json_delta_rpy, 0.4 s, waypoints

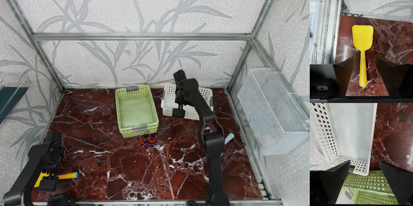R 497 -184 121, 32 7 -95, -94 17 -30, 72. L 149 401 64, -3 37 -93, 100 9 1, 49. Camera -122 -55 887, 64 0 -77, -1 -100 0

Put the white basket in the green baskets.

{"right": {"position": {"x": -1.2, "y": 0.7, "z": -43.1}, "rotation": {"roll": 0.0, "pitch": 0.0, "yaw": -0.6}, "grip": 0.58}, "left": {"position": {"x": -0.1, "y": -0.2, "z": -0.1}, "grip": 0.57}}
